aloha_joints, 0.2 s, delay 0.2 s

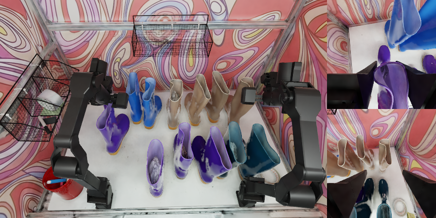R joints -6 68 93 -70 0 0, 287 -338 350, 70 -9 -71, -11 -99 1, 85. L joints -6 85 100 -79 -3 2, 323 277 284, 43 0 -90, -13 -99 -6, 39. Camera -208 43 874, 64 0 -77, -1 -100 -1
[-0.110, 1.489, 1.750, -1.383, -0.046, 0.042, 0.45, -0.111, 1.194, 1.630, -1.221, 0.008, -0.004, 0.99]

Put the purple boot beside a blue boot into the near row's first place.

[-0.499, 1.293, 1.651, -1.523, -0.220, -0.341, 0.00, -0.111, 1.194, 1.630, -1.221, 0.008, -0.004, 1.00]
